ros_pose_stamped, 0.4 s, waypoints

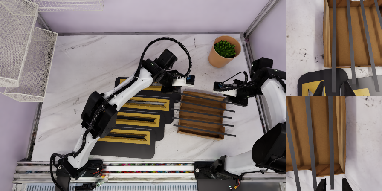R 309 -345 117, 10 24 -97, 98 -19 6, 23. L 348 -138 110, -9 -67 -74, -98 19 -5, 23. Camera 40 24 863, 34 0 -94, 2 -100 0
right_pose: {position: {x: 0.3091, y: -0.3449, z: 0.1166}, orientation: {x: -0.763, y: -0.633, z: -0.115, w: 0.059}}
right_gripper: {position: 0.0228}
left_pose: {position: {x: 0.3479, y: -0.1375, z: 0.1104}, orientation: {x: 0.587, y: -0.725, z: 0.246, w: 0.264}}
left_gripper: {position: 0.0225}

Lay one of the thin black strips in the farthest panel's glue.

right_pose: {position: {x: 0.3102, y: -0.3495, z: 0.0726}, orientation: {x: -0.765, y: -0.630, z: -0.123, w: 0.051}}
right_gripper: {position: 0.0218}
left_pose: {position: {x: 0.3518, y: -0.1392, z: 0.0717}, orientation: {x: 0.581, y: -0.728, z: 0.251, w: 0.262}}
left_gripper: {position: 0.0222}
